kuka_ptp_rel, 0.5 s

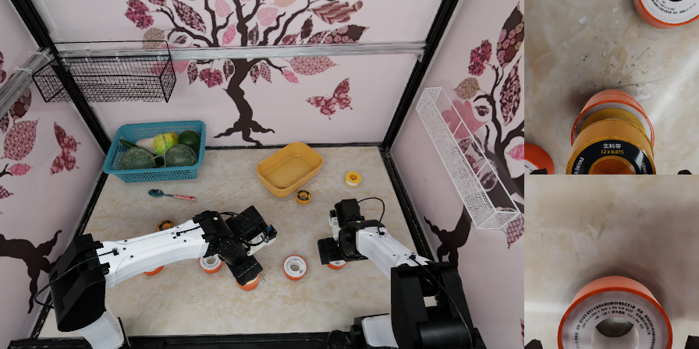R joints 5 78 38 -36 0 0, 248 -283 41, 24 2 -97, 9 -100 0, 88. L joints -57 100 76 -52 1 -1, 195 -9 109, 12 -20 -97, -84 -54 0, 73. Camera -131 -61 875, 64 0 -76, -2 -100 -2

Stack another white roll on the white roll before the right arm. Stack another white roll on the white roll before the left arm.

R: PTP_REL {A1 10.90, A2 -3.47, A3 4.35, A4 -7.65, A5 -0.31, A6 -0.88}
R: GRIP(87.9)
L: PTP_REL {A1 8.13, A2 -6.89, A3 -8.22, A4 1.28, A5 0.35, A6 0.41}
L: GRIP(88.1)
